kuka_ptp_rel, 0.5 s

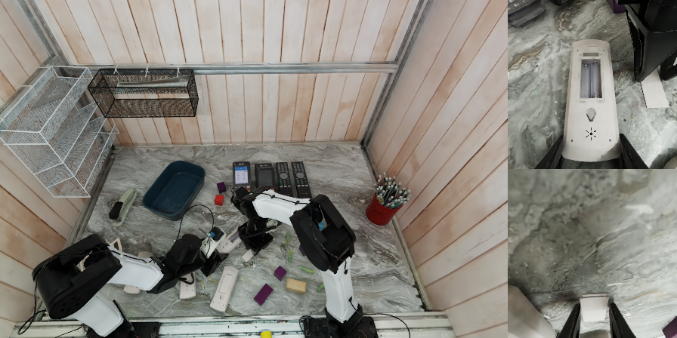R joints 39 114 77 -56 -12 86, 243 -63 15, -19 12 -97, -73 -68 6, 28. L joints -46 93 20 36 1 0, 243 45 15, 53 -59 -61, -74 -67 0, 48. Camera -138 -68 891, 64 -1 -77, -2 -100 -1

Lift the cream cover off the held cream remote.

R: PTP_REL {A1 -0.13, A2 -2.08, A3 3.72, A4 -6.07, A5 -0.12, A6 -0.48}
R: GRIP(29.7)
L: PTP_REL {A1 -0.02, A2 0.00, A3 0.00, A4 0.51, A5 0.22, A6 -0.08}
L: GRIP(35.8)
